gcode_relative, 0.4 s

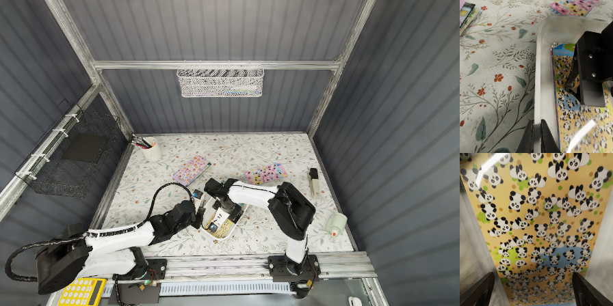R 208 -46 32, 6 1 -100, 60 80 4, 83. L 215 67 66, 60 -46 -65, -53 -84 11, 6. Camera -126 -47 876, 64 -1 -77, -2 -100 0

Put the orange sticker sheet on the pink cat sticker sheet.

T1 G91 G1 X2.5 Y2.6 Z1.6 A2.3 B-1.8 C-1.4 S84.1
T2 G91 G1 X0.1 Y0.3 Z-0.1 A0.0 B0.0 C0.0 S0.0
